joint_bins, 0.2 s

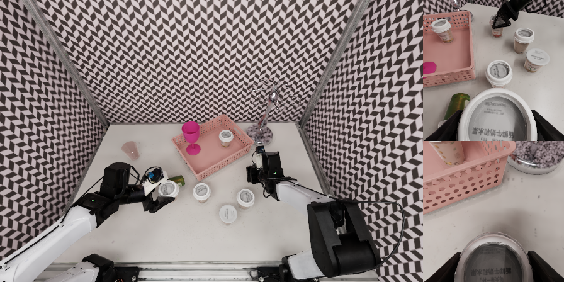R joints 8 89 41 3 -1 -1, 390 -247 66, 69 11 -72, 16 -99 0, 72. L joints -19 63 37 -15 39 31, 250 108 161, 35 -79 -51, -92 -40 -2, 70. Camera -44 -55 793, 64 1 -77, 0 -100 -1

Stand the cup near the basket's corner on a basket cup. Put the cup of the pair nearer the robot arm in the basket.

128 128 128 128 128 128 189 113 146 148 132 118 118 183
